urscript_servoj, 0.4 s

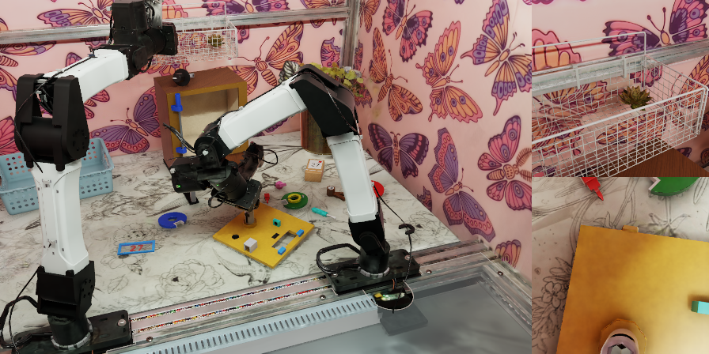R joints 63 108 74 -70 38 114, 224 -91 95, 45 -43 -78, -72 -69 -4, 40. L joints -30 103 102 1 1 1, 492 21 438, 86 -51 -1, -51 -86 -1, 12. Camera -685 148 715, 82 -26 -51, -30 -95 0
servoj([1.0924, 1.8819, 1.2984, -1.2164, 0.6671, 1.9948]) # right
rq_move(146) # right
servoj([-0.5258, 1.8050, 1.7752, 0.0131, 0.0155, 0.0160]) # left
rq_move(222) # left

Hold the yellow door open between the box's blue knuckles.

rq_move(145) # right
servoj([-0.5242, 1.8249, 1.7435, -0.0469, 0.0169, 0.0123]) # left
rq_move(224) # left
